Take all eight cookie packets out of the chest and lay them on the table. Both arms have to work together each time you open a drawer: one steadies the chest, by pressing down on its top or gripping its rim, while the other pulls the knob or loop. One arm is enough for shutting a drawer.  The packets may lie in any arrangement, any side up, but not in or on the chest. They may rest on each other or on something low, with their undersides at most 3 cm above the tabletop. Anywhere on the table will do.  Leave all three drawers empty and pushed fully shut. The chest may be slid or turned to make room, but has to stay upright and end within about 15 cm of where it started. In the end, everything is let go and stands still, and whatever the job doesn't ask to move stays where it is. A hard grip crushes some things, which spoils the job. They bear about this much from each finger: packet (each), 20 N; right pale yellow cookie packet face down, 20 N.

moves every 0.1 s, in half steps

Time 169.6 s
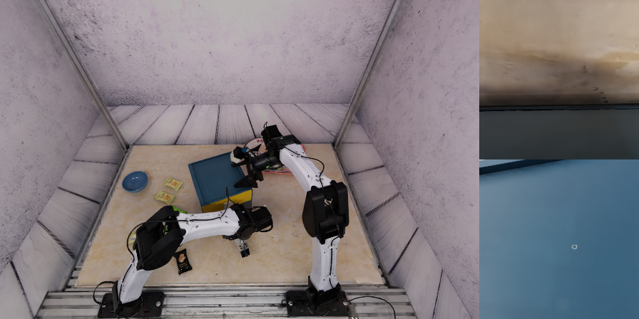C549 R494669376415552492488496599086 L491715351478582553407499463063

R531620497466510463500 L490492511507498501500
R531620497467510464500 L491492510505498502500
R531618497467510464500 L491492510505496502500
R525598498472508471500 L491494491504494505523
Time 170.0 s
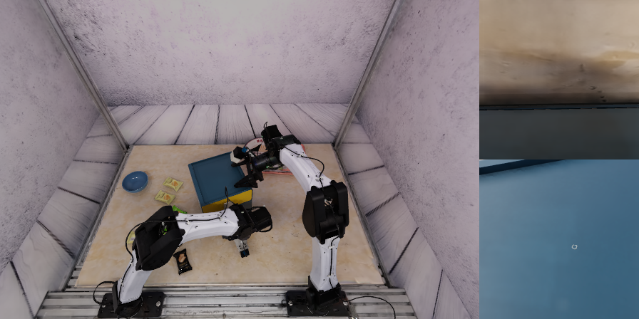C549 R494669376415552492488496599086 L490714351478582553407498463068

R518578496476506480500 L491494469503492507523
R512552497483504486500 L495480439503492507513
R505526496489502494500 L502468411502494504500
R505506491489500496500 L502454396498498501500
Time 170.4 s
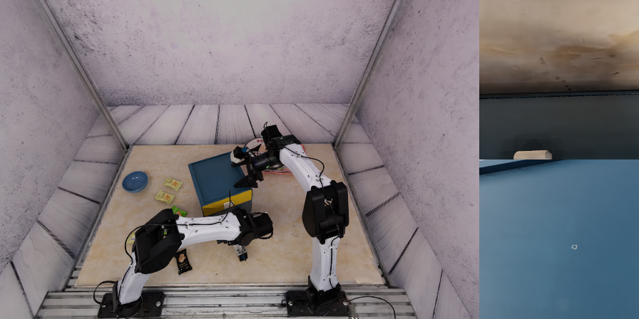C549 R494669376415552492488496599086 L488711345472578556409496460085

R504484485490500498500 L504446391495502498500
R512466482487500495500 L505458412493502494500
R520446485487498495500 L506474434493502494500
R530440498492498497500 L505498456492500497500
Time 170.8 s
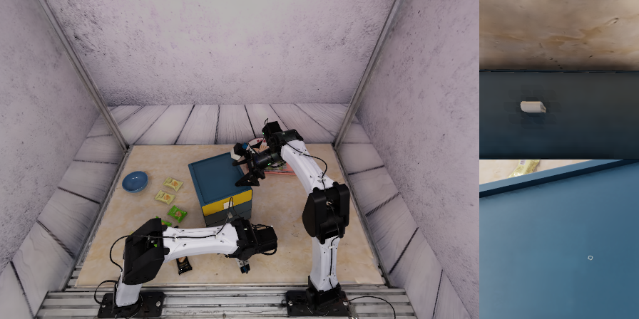C549 R495661373416553490487499599086 L490702335477578559408501462085

R539456509492500497500 L503510466489500500500
R541486519490500498500 L502514471490500502500
R537498525490500498500 L503514472490502502500
R528500529496500500500 L505514472490502502500
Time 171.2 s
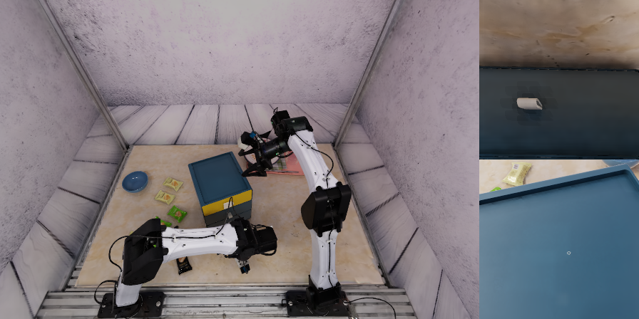C549 R501653377416553492489497599086 L490702335476577559408502461085

R519498529502502504500 L505516472489502500500
R513504519 L506514473489502500500
R506510513 L505514481489500500500
R500510511 L501512488492500501500
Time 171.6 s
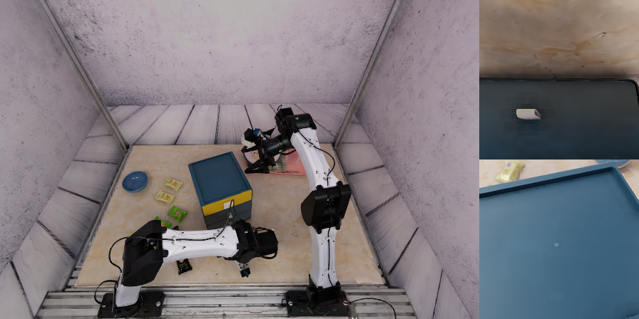C549 R504652379416553494490495599086 L490702332477579556408500461085

R500510511 L502508495
R500510511 L504506498
R500510511 L503504501
R500510509 L503504501
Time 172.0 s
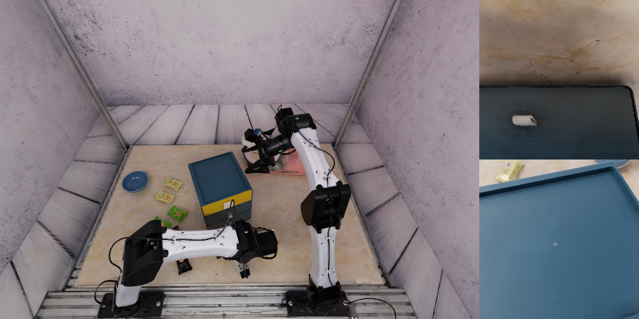C549 R504652379415553494490495599086 L490703331476580555408500461085

R499508507 L503504503
R497504503 L503502503
L503502503
hold
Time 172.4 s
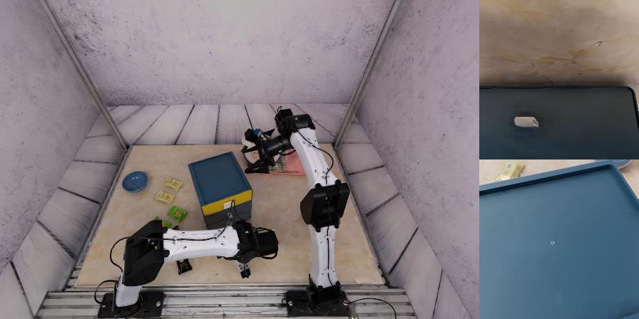C549 R504654380415552493490497599086 L490703331476580555408499461085

hold
hold
hold
hold
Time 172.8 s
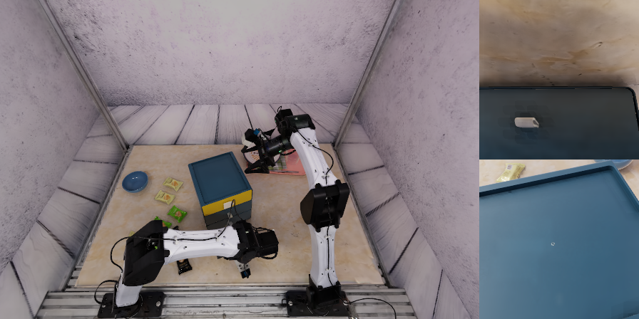C549 R503653380415552493490497599086 L490703331476580555408499461085

hold
hold
hold
hold
